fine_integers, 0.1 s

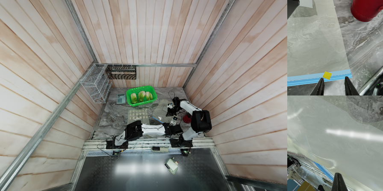R 250 -198 77, -12 52 -84, -15 -85 -51, 0. L 128 -223 82, 45 -45 -77, -58 -80 13, 31. Camera -128 64 886, 63 -2 -77, -2 -100 0
24969,-19790,7697,-25853,1510,2158,0,12767,-22347,8200,25754,-7621,8478,3150

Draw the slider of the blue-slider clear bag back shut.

25665,-19893,8235,-26101,1129,1066,0,12769,-22413,8275,25791,-7636,8527,3272
